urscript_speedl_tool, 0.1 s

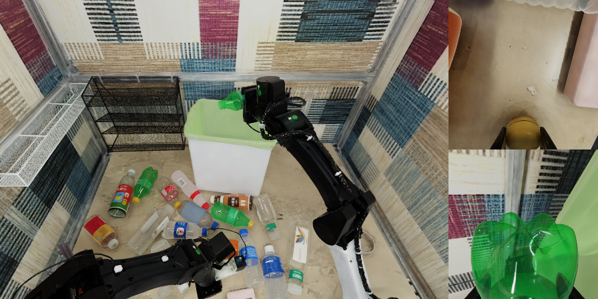R 77 412 649, -28 27 92, 13 96 -24, 61. L -25 779 204, 19 98 5, 29 -1 -96, 29. Camera 804, 1 71 70, 100 -1 0

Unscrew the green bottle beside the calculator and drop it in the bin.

speedl(in_tool([0.007, 0.016, 0.010, -0.05, 0.07, -0.02]), a=5) # right
rq_move(200) # right
speedl(in_tool([0.000, 0.000, 0.000, 0.00, 0.00, 0.00]), a=5) # left
rq_move(255) # left
